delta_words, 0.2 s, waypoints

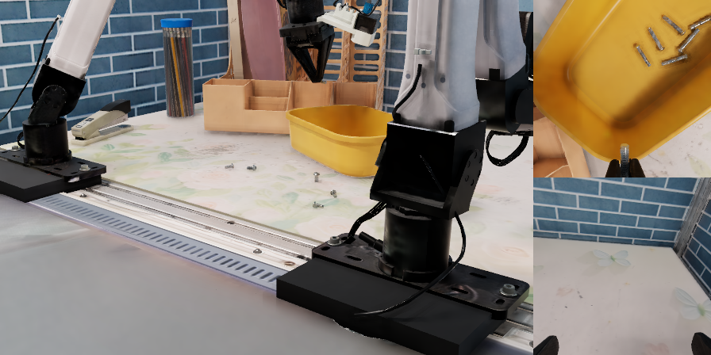R 392 174 849, 70 19 69, 71 -15 -68, 94. L 82 160 1097, 18 98 6, -38 12 -92, 5. Camera 296, 0 30 96, 100 0 0

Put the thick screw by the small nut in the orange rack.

R right 0 tipaway 0 L left 2 down 17 away 46 tipaway 2 ccw 2 tipleft 4 close 5
